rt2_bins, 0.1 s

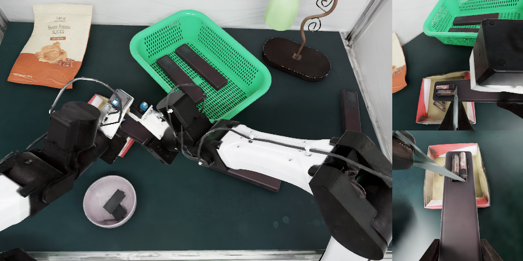R 314 76 79, 36 59 -72, 86 -52 1, 47. L 315 151 152, 77 -24 -59, -49 -82 -30, 4. Camera -7 6 728, 47 -5 -88, -1 -100 5

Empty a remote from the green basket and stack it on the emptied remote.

0 128 128 128 128 128 128 255 128 128 128 128 127 128 255
